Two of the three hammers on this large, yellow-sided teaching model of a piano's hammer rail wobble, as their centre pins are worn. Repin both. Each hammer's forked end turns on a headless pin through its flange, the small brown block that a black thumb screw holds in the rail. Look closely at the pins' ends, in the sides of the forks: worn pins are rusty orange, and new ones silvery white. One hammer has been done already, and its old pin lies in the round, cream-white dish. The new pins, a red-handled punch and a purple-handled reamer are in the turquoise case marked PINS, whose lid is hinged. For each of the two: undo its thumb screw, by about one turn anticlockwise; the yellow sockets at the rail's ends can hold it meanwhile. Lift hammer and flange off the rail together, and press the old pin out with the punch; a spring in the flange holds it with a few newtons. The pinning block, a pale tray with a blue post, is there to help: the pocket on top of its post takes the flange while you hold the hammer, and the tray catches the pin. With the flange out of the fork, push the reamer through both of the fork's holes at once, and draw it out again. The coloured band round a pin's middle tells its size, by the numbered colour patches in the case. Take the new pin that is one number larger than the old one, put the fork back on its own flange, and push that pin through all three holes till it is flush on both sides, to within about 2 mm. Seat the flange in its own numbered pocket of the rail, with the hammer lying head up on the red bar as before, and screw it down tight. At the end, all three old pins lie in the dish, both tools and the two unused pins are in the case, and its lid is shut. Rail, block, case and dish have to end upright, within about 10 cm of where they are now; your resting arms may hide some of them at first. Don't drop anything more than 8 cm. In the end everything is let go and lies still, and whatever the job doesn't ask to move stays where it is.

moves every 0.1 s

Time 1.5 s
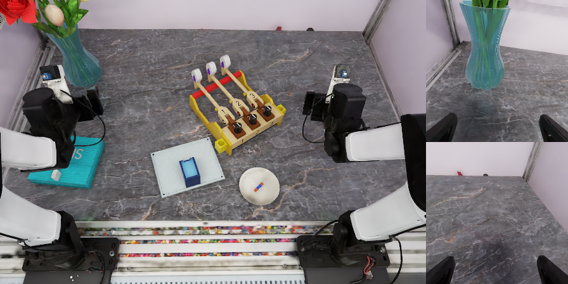C559 R582653381525539589597488479091 L411650379493531595599491511091

R497516486486503503460 L508509498492502501460
R493532473473507506460 L516519495483504502460
R479520461464512512468 L536507499478511505476
R466499457463516516488 L550489505478516508500
R454480456464520521494 L564473511481522510500
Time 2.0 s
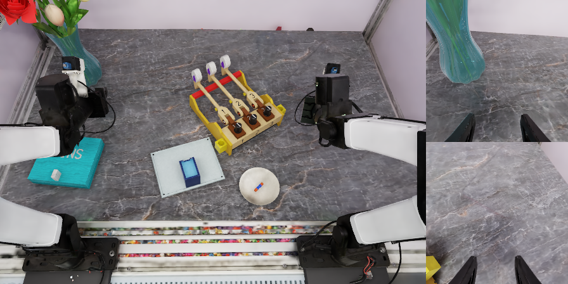C559 R572656374521566572597494476041 L425648382504546589600496497049

R451477452463524523500 L570472511482525511500
R449486448459527523500 L573484509480527512500
R447494447457528523500 L576493509480529512500
R446502447455530521500 L578507510479531511500
R445502449455531519500 L579513508479532510500
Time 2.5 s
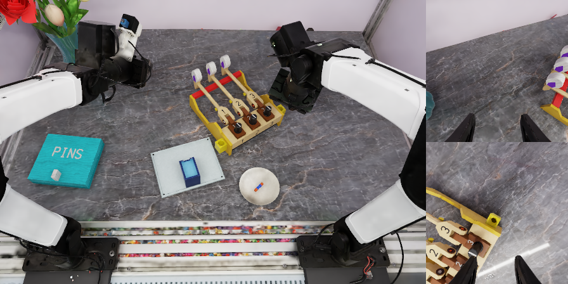C559 R546646367509593535587510452041 L457636391529561574592505461049

R445502459459530516500 L579514506481534509500
R446503467463528513500 L580511504482535507500
R463509477474521508500 L580507507485535505500
R478513485484514503500 L580504510487535504500
R493509486491508500500 L569510512492530502500
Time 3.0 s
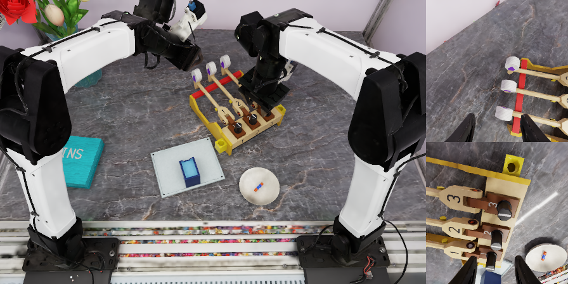C559 R529649363498600504571504429041 L491636401550572549568503426049

R497503491494505499500 L558517513496525501500
R498500492496502499500 L531528503497515501500
R499500493497501498500 L513531499497508502500
R499500494497500498500 L502521496498504501500
R500500494497500498500 L502510499
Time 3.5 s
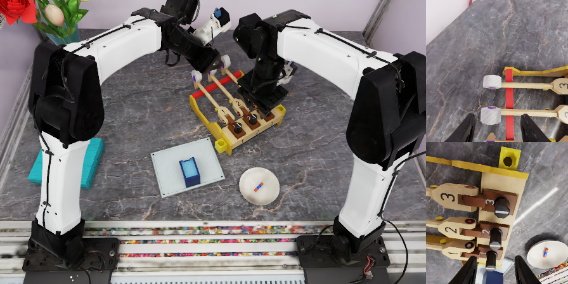C559 R528649362498600502568503427041 L502644403555574538556502417049

R500499495497500498500 L502506501
R501499496 L502505500
R501499497 L502506500
L501506499
L501506499
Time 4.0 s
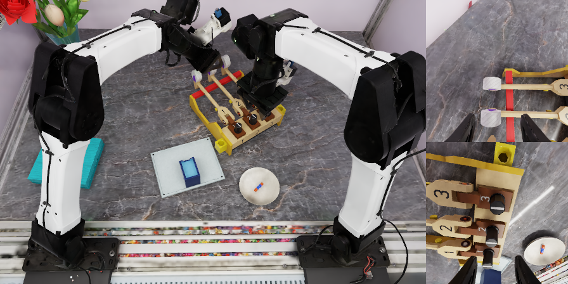C559 R528649361499600499568500427041 L502643403556573539555502417049

L500506499
L500505500
L499504501
L499502501
hold
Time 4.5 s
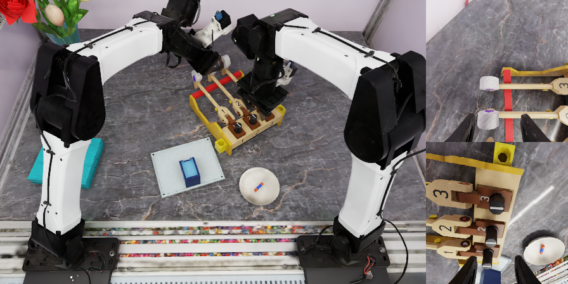C559 R528649361500600499568500427041 L503645402556574537554501416049

hold
L498499501
L499499501
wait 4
R499505504502501501500 L497502504
R497510507503503501500 L496505508501499499500
R498519507503505501500 L495510511
R499528506501507500500 L495514512
R502530501498507498500 L498517508
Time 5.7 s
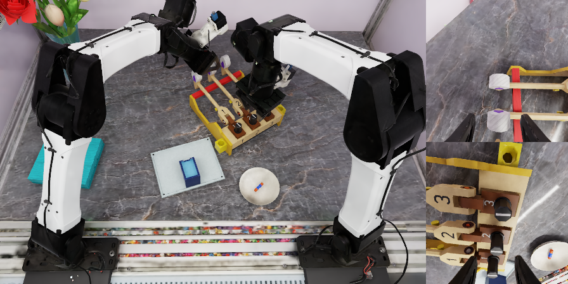C559 R527653363498600501565502424041 L500648406556573538556501417049

R504527499497506498500 L501518503
R504518498498504498500 L502518499500501500500
R504511497499503499500 L502518497499501500500
R504507498500502499494 L502512498
R505506497499501499494 L502507498
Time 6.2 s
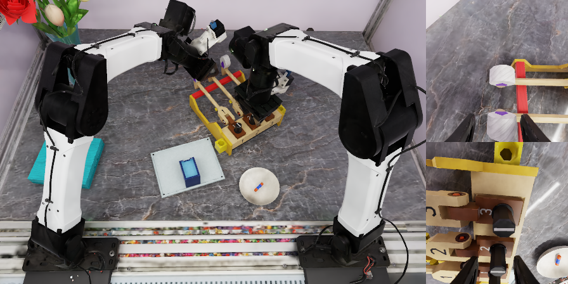C559 R527658363499600500563501422037 L500654406556574537556500417049

R505505497499501499488 L502503499
R505504497499501499488 L502501499
R504503497499501499488 L502501498
R503501499500501499488 L502502498
R502500500500501499488 L501501498
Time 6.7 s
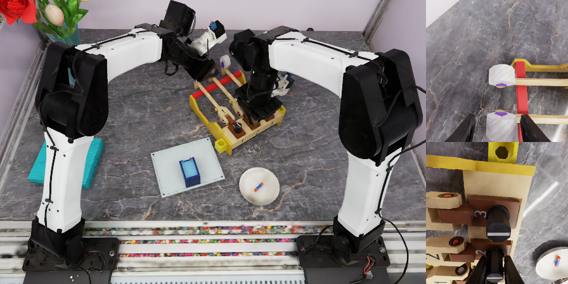C559 R527659362500600500562500422017 L500655406556574537555500417049

R502499500500500499490 L502500499
R502499500500500500491
R502499500500500500495
R501500500500500500495
R501499499500499500495 L501500499500500500494
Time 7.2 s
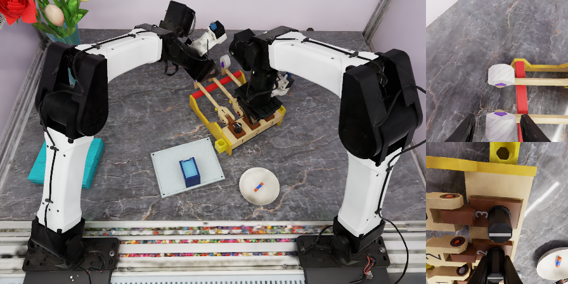C559 R527659362500600500562500422015 L500655406556574537555500417048

R501499499500500500504 L501500499500500500494
L501500499500500500488
L501500499500500500488
L501500499500500500488
L500500499500500500488
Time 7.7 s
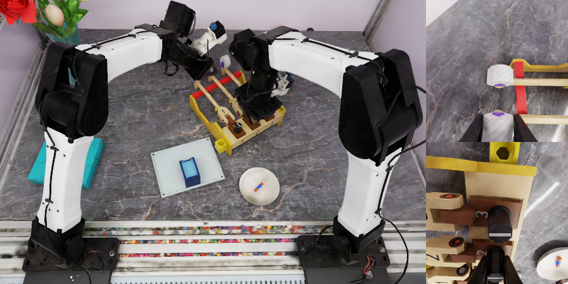C559 R527659362499600500562500422015 L500655405557574537555500416030

L499500500500499500488
L499500500500499501488
L499500500500499501494
L498500501500499501494
L498500501500499501494
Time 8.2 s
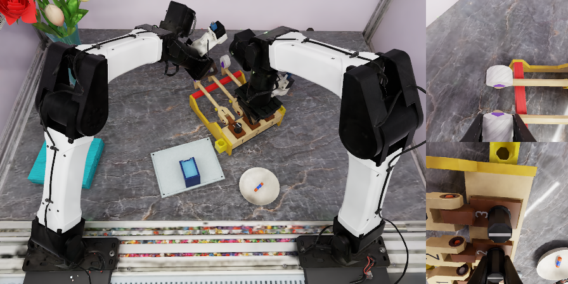C559 R527659362499600500562500422015 L500655405557573537555500416029

L498500501500499501504
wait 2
R501500499500484499500
R501499499500468499500
R500499499500446499500
R500499500500430499500
R500498500500420499500
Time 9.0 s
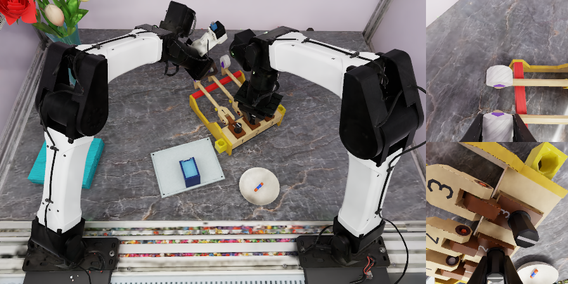C559 R527659362500600500591500459015 L500655405557573537555500416029

R500498500500415499500
R499498500500413499500
R499498500500412499500
R498498500499412500500
R498499500499411500500
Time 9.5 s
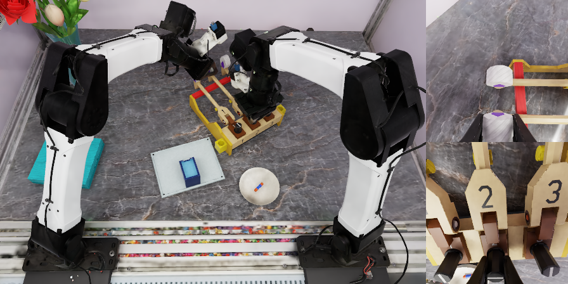C559 R528659362501600500583499556016 L500655405557574537555500416029

R498498500499411500500
R498498499499411500500
R498499499499412500500
R497498499498412500500
R497499499498413500500
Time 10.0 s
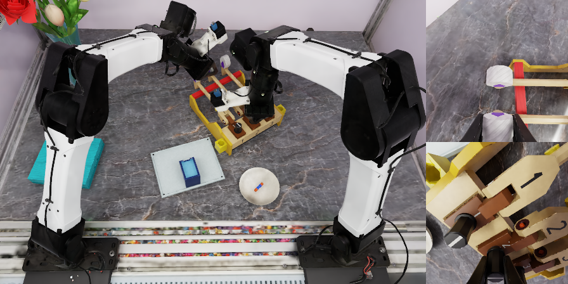C559 R528658362501600502493498600016 L500655405556574537555500416029

R497499498498414500500
R497499498498429500500
R498499498498444500500
R498499498498464500500
R498499497497479500500
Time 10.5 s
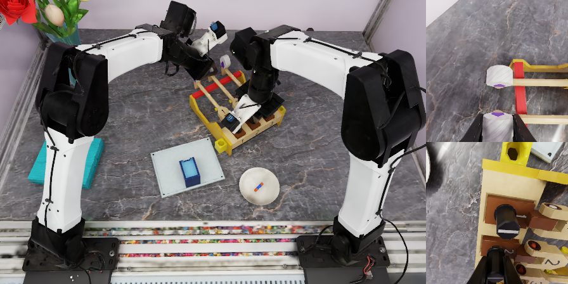C559 R528658363501600502429499571016 L500655405556574537555500416029

R498500497497489501523
R498499497497494501523
R497499498498496501515
R495499501499497502500
R494499502
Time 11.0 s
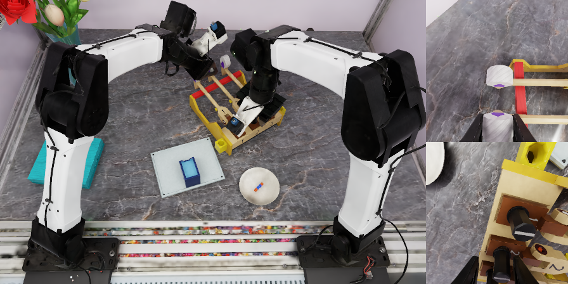C559 R529658361503600501424502565037 L500655405556574537555500416029

R494499503
R494500502500515502500
R495501501500530502500
R496503500499551502500
R497503499499567502500
